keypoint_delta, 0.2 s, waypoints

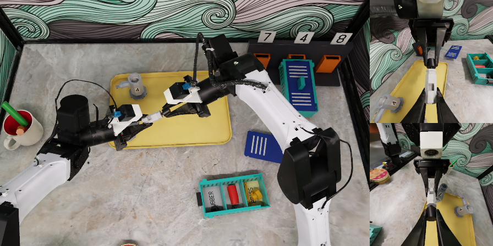R -37 699 366, -86 45 -24, -36 -20 91, 18. L -95 724 350, 87 29 39, 35 19 -92, 20. Camera 901, 0 90 43, 100 0 0

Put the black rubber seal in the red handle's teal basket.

R516501510493503528507509496 L493512497488507520500517484
